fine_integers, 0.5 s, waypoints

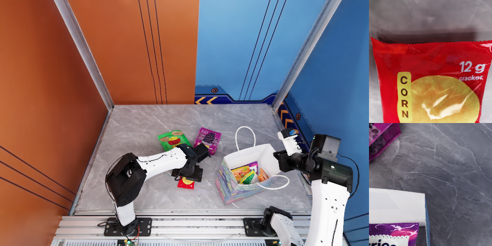R 211 -314 262, 66 19 -73, 28 -96 0, 2. L 207 44 55, 7 -1 -100, -21 -98 -1, 92. Camera -138 51 879, 64 1 -77, 0 -100 -1
21103,-31386,26202,-27947,-3988,-11127,224,20737,4418,5540,31217,-3338,1115,9170

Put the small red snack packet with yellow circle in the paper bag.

21088,-31374,26221,-27944,-4006,-11136,0,21058,4597,1548,31187,-3660,1087,9220
